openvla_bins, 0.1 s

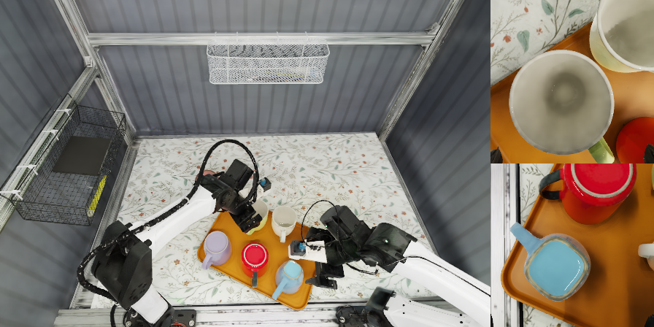R 173 269 719, -51 48 71, 4 -82 58, 97. L 9 155 833, 37 39 84, 53 66 -54, 97. Camera 882, -1 -63 -78

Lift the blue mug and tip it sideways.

127 129 129 126 129 127 255 128 127 127 128 128 128 255
